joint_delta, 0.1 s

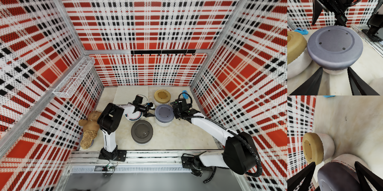R joints 26 86 55 -19 13 84, 375 -172 128, 65 5 -76, -68 -41 -61, 93. L joints -22 112 61 0 61 47, 334 8 100, -4 -93 -38, -100 5 0, 61. Camera -49 62 796, 64 6 -77, 8 -100 -1

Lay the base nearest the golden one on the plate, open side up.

R542510572454474465500 L480501517507526509499
